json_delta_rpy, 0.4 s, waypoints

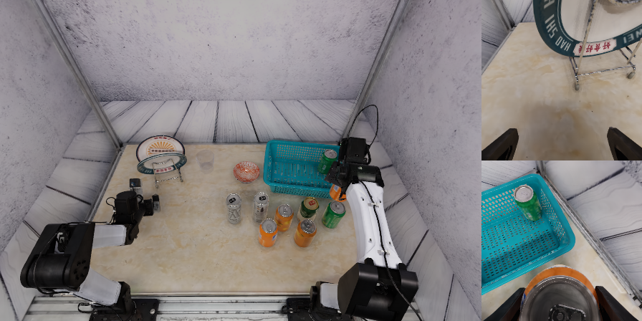R 331 -410 252, 52 -37 -77, -58 -82 0, 66. L 384 329 70, 86 12 -50, 11 -99 -6, 88. Camera -140 -64 884, 66 0 -75, 0 -100 -1

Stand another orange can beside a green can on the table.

{"right": {"position": {"x": -68.9, "y": -7.3, "z": 19.0}, "rotation": {"roll": -1.3, "pitch": -3.6, "yaw": -1.1}, "grip": 0.28}, "left": {"position": {"x": 0.0, "y": 0.3, "z": 0.1}, "rotation": {"roll": 0.1, "pitch": 0.0, "yaw": 0.0}}}
